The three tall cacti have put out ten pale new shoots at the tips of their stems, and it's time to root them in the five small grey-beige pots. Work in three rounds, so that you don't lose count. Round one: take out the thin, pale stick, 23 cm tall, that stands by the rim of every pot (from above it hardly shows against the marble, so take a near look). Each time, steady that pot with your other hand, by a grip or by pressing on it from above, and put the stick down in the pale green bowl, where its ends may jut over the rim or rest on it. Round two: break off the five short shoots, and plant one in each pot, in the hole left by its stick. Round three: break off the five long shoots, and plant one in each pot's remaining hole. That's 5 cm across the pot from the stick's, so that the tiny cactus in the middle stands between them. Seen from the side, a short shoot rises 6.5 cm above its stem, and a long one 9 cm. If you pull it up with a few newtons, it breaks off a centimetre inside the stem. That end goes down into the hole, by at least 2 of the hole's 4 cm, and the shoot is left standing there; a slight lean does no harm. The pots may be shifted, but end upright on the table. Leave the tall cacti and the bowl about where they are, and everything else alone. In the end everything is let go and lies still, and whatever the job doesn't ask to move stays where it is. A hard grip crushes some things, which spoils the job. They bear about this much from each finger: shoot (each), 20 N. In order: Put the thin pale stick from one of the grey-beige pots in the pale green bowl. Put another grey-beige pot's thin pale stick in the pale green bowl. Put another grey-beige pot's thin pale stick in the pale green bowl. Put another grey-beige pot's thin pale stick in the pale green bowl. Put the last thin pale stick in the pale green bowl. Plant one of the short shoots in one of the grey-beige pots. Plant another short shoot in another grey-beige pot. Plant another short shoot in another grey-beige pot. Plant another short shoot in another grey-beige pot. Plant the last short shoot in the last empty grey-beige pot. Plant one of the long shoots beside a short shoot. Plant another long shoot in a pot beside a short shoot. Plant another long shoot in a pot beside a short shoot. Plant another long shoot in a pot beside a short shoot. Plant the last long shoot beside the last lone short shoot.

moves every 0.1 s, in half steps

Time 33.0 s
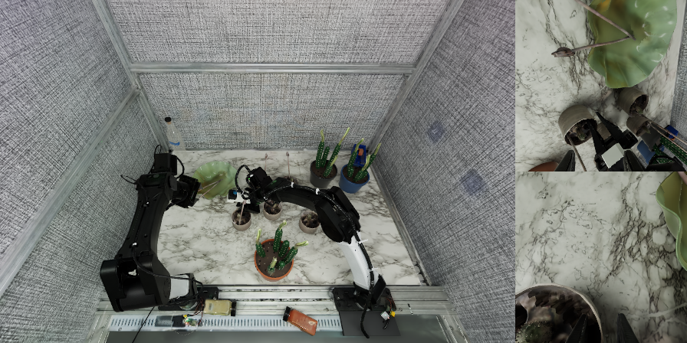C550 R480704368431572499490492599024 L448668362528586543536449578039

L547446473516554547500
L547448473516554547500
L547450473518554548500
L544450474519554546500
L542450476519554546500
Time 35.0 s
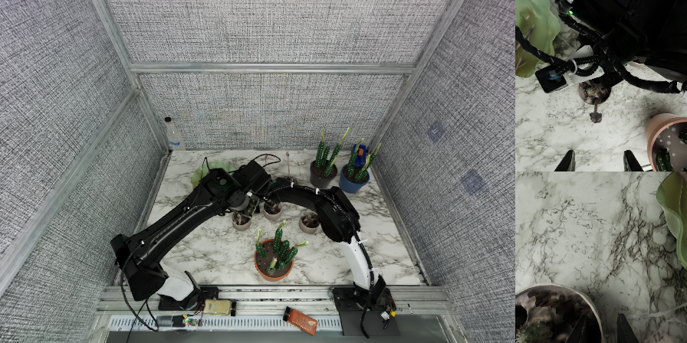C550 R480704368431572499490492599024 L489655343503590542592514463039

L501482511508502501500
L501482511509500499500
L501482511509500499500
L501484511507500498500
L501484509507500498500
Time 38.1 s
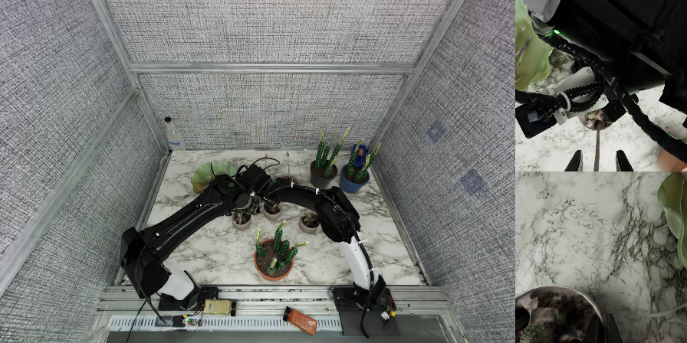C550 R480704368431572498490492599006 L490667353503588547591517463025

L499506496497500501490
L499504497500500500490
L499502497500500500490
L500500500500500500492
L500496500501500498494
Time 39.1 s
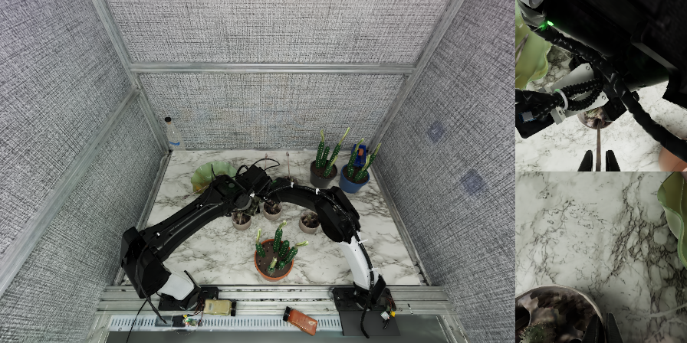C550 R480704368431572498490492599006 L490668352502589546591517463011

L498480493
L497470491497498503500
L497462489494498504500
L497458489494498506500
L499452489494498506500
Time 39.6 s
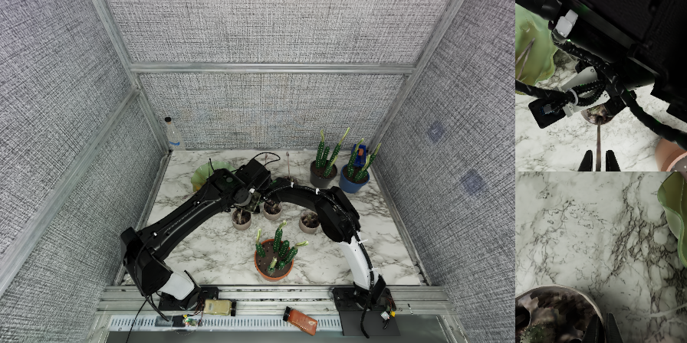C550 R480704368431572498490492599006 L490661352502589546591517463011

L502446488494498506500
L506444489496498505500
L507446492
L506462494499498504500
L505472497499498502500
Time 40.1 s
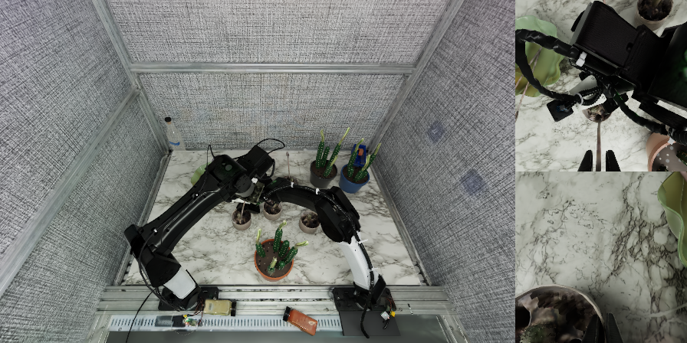C550 R480704368431572498490492599006 L493650353504589546591516462011

L501490496
L499496497
L499500497
hold
hold
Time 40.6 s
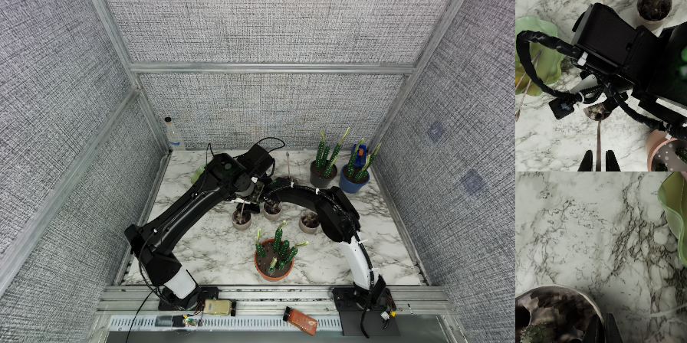C550 R480704368431572498490492599006 L492649352504589546591516462011

hold
hold
hold
hold
hold
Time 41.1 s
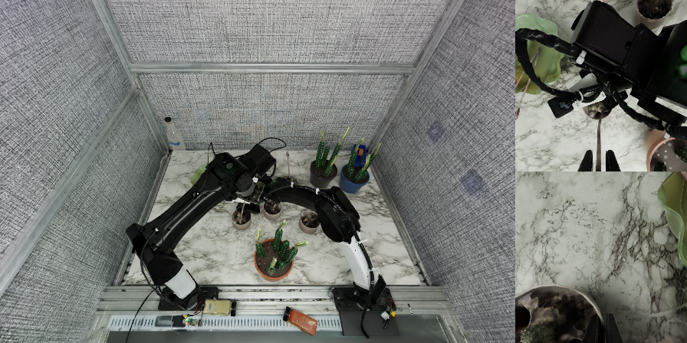C550 R480704368431572498490492599006 L493649352503589545591516463011

hold
hold
hold
hold
hold
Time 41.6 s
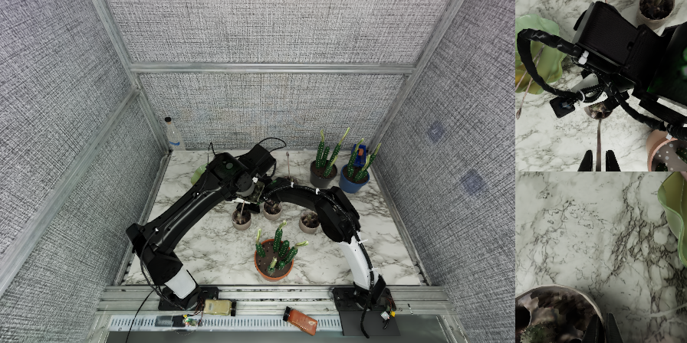C550 R480704368431572498490492599006 L492649352502589546592517463011

R500492500500500500519 L486486470501492503500
R503486499500500500519 L468470441505484504500
R505464497500500500513 L471468434506498514500
R505440497 L470468442507514523500
R508414494503498505500 L475484481506534533500
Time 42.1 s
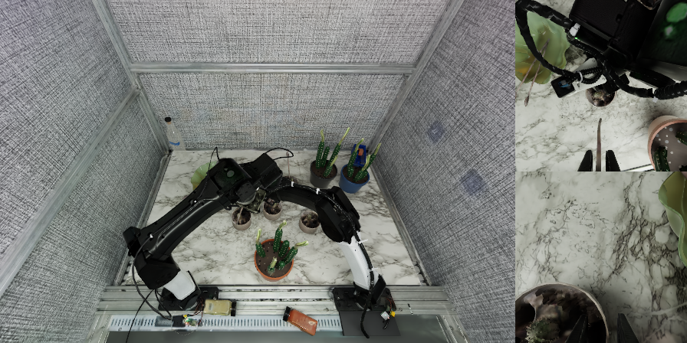C550 R480703368432573497490494599024 L492646344497588548589524461011

R511394493503496509500 L479506514505548544500
R520386502509490524500 L479518531502556551500
R525386519516486537500 L483526539501560555500
R570432531512490542500 L484532543501560557500
R608478537505492542500 L486532544501560557500
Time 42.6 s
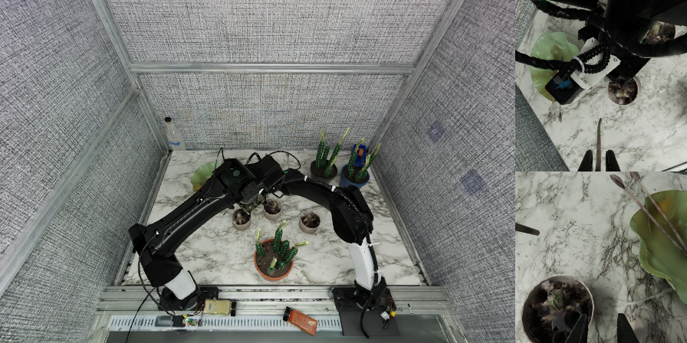C550 R488690371423564499489489599024 L490648348488585551562546437011

R639504513497498528500 L486528544503560556500
R645500494494502519500 L488526544504560554500
R629450472496502526500 L488524544504560554500
R612406467498502537500 L487522546504560554500
R595380474502500551500 L487520546504560554500
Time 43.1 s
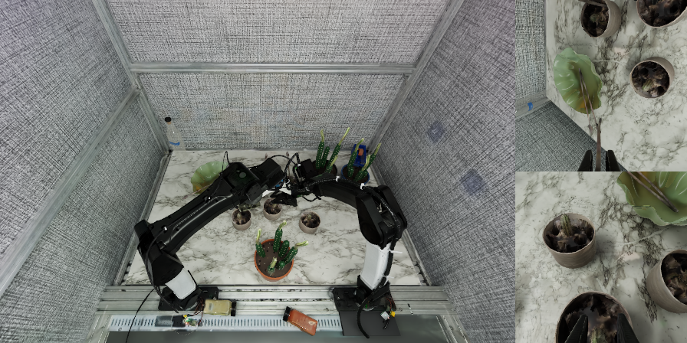C550 R516692372418557501499497600024 L488652354482580557524559423011

R586378482502498559500 L488518544504560554500
R566426492498500546500 L490516545504560552500
R544470495493502529500 L490512545505560550500
R516490490493500517500 L488516549506554546500
R499494483494496511500 L490516551507552542500
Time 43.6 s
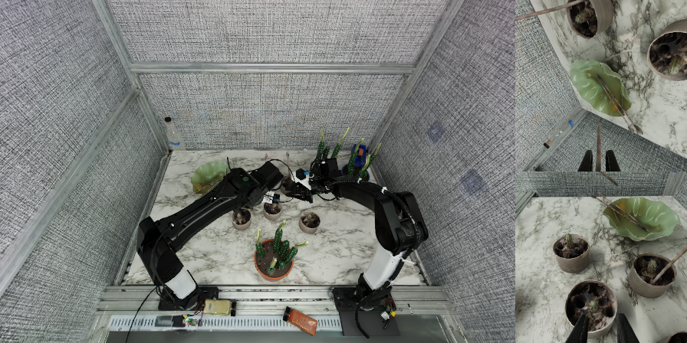C550 R531680374408538506506498600024 L487659362477574564472558423011

R498490487498496508500 L489532561509540532500
R498490487498496506500 L488546570508530521500
R498492487498496506500 L479568584509514511500
R498492487498496506500 L474584593508504502500
R499494489 L472604594505494497500
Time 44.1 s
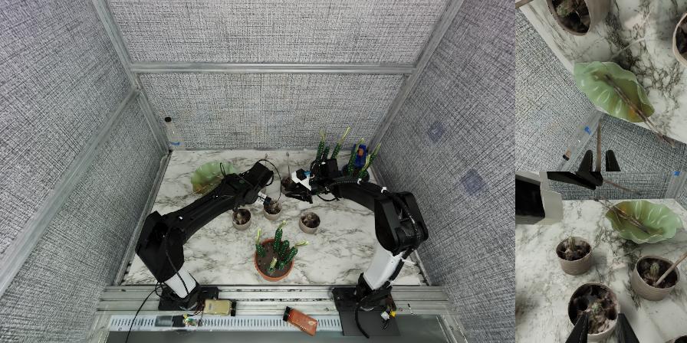C550 R531680373407536505505499600024 L481672375473570567457553427011

R501494492 L470616591503490497500
R499492496 L477606570502494494500
R501492498 L481592553502496494500
R500494500 L490566530502500492500
L496550520502502492500
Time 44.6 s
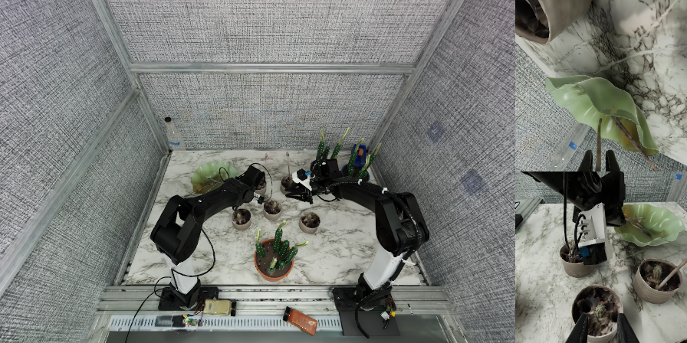C550 R530679372406535504504499600024 L475690385468570564461552424011

L497532510500504494500
L496524505497502497500
L495518503
L496518499
L496514501
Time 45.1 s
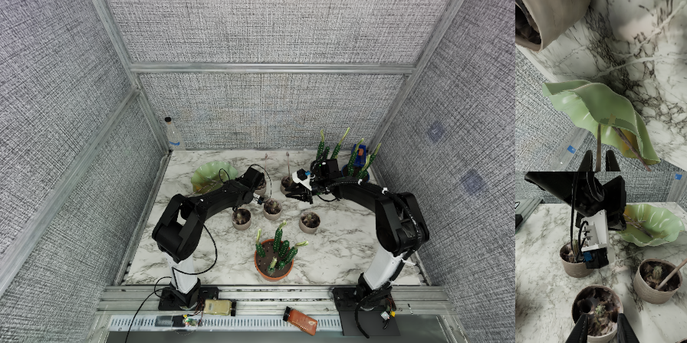C550 R530679372406534504504499600024 L475693386468570564462553424011

L496512501
L496512501
L496512499
L498512499
L499510497
L501508498
L501506498
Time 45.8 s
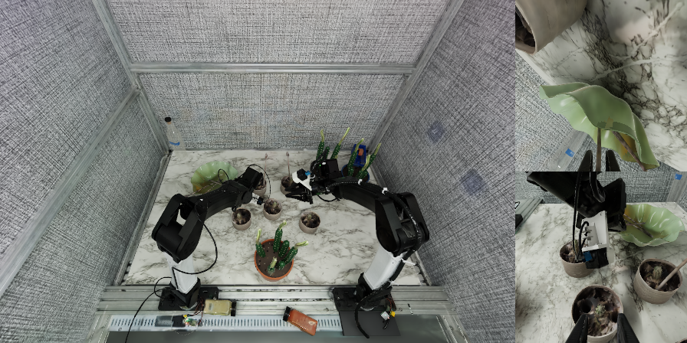C550 R530679372406534504504499600024 L475694386470571564462552424011

hold
hold
hold
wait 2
L500500500502500501529
L500500500502500501529
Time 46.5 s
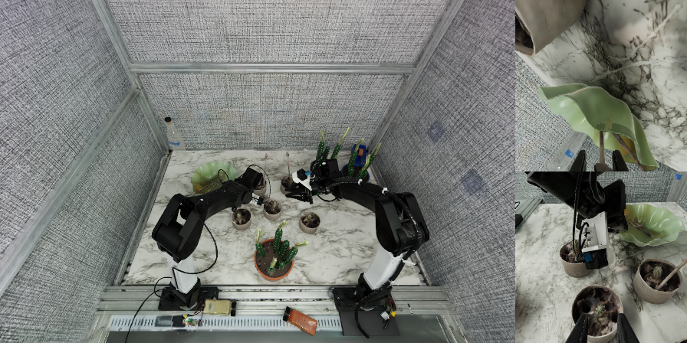C550 R530679372406534504504499600024 L475695386470571564462552424030

L500500500500500500518
hold
hold
L499496502
L497480489
L495464477500496500500
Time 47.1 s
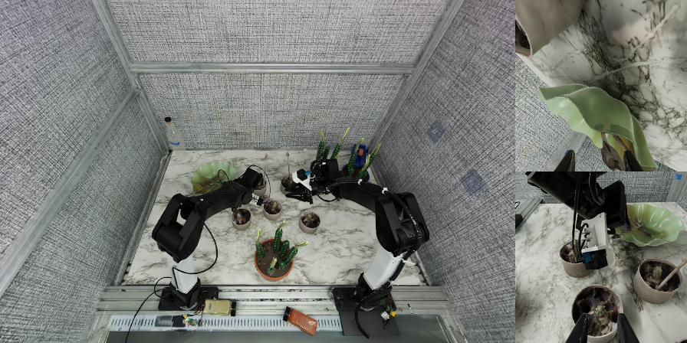C550 R530679372406534504504499600024 L474695385469571563461551423039

L500444462
L502420454504494495500
L514414456504492487500
L519422460502486480500
L530438480497476463500
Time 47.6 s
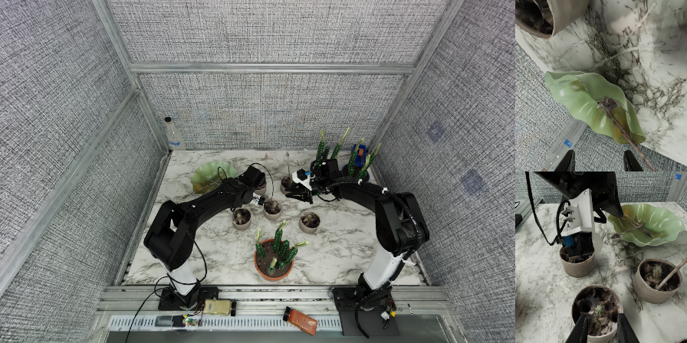C550 R531679372406535504504499600024 L476686379470573561466552422039

L540452492493470449500
L550450508495466437500
L552458515494462433500
L551466519491460430500
L548466522491460430500
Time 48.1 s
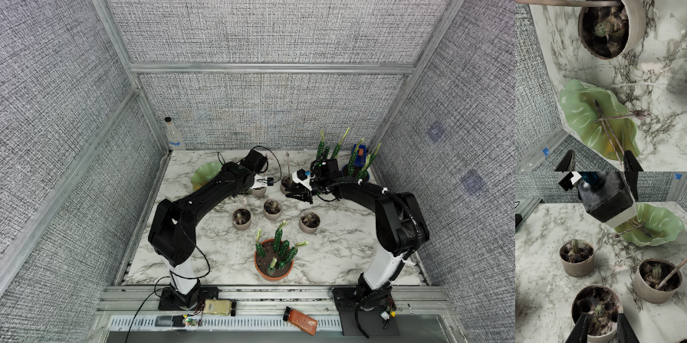C550 R531679372406535504504499600024 L485676383486580558498559419039

R500502506501504498500 L553458525494460429500
R500502513501508496500 L556452529494460427500
R495504522496524492500 L559448532497462425500
R491504529493538489500 L557446533497462425500
R484512524485556487500 L557444533497462425500
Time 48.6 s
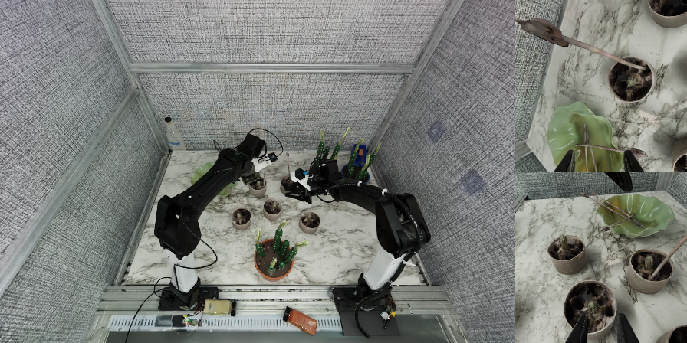C550 R530681374409540513515502599024 L494666391508582557543549424039

R479512525482568486500 L558440536497462423500
R480518523478576484500 L559436540498462422500
R484520524476580482500 L558432542500462422500
R486524523475582479500 L557432544500462422500
R489524520475582479500 L557432544502462423500
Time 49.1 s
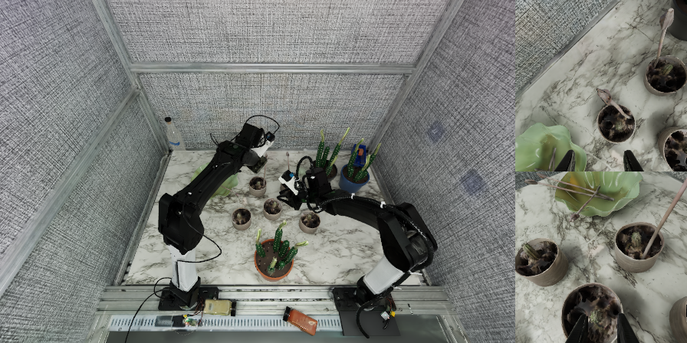C550 R523687373426556538552511585024 L503658398527575560575523438039

R493536515474582477500 L552438540502466429500
R499544510473582474500 L547442538502470435500
R498536512477582474500 L535454528502480454500
R496534511477582474500 L523464520504488470500
R496538513479580474500 L514470515506494483500
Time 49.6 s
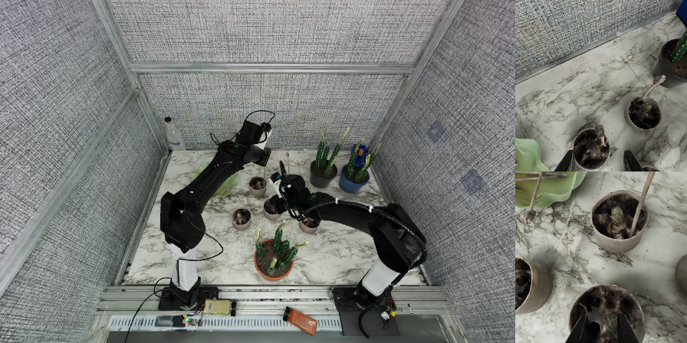C550 R517692372456573553583511554024 L508654401536568564587501450039

R498540514482580477500 L511472512506498487500
R498538525488582479500 L510474509506498489500
R498538531491582482500 L510474509505500491500
R499538544497580484500 L510474509507500492500
R500540551502580486500 L508478509506500494500
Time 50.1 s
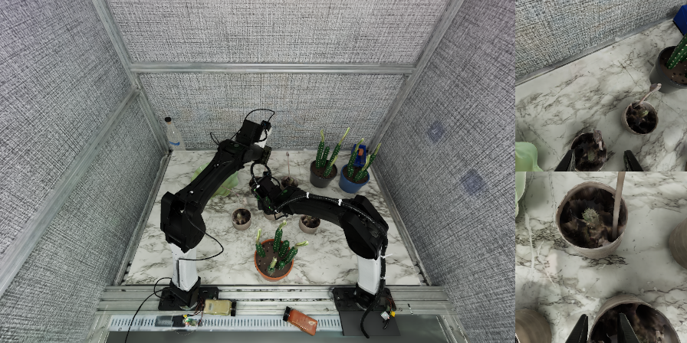C550 R510697377488580559599505514024 L509652402538566565587499451039

R489534560505566485500 L504486506504500495500
R477528566507550483500 L501492503
R448508576511522487500 L499494502
R427492582512498489500
R432470568515492499500
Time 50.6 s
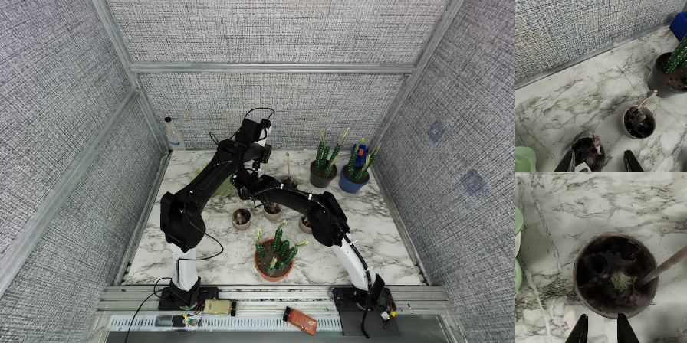C550 R496698393500576564600505495024 L509651403539565566587498451039

R446454556517494506500
R480470529512498502500
R493490517508500496500
R504516506502500492500
R504518506502502492500
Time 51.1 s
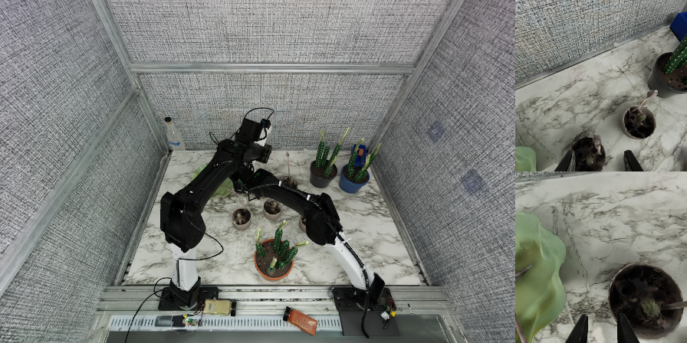C550 R491691398495573569599510497024 L509651403539565566587498451039

R506518508502502492500
R504518508502502492500
R504518506502502492500
R503512505
R501502503
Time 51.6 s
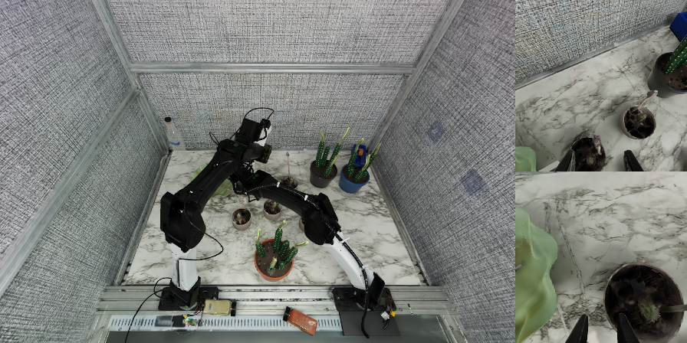C550 R492694398498573569600506497024 L509651403539565566587498451039

R499494502
R497492501
R497494501
hold
hold
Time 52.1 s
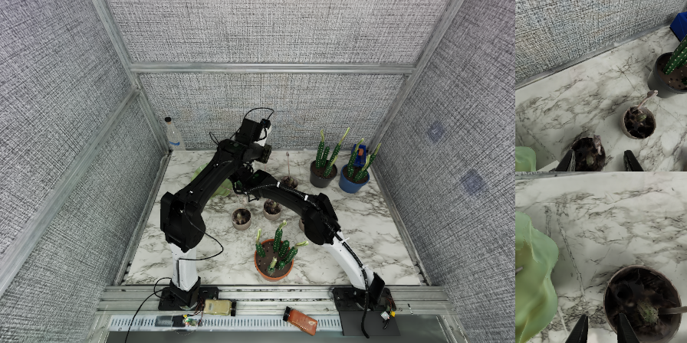C550 R492693399498572570600506496024 L509651403539565566587498451039

hold
R499510504498498499500
R499520510
R498530525
R496534539
R495538541501498504500
R501540536
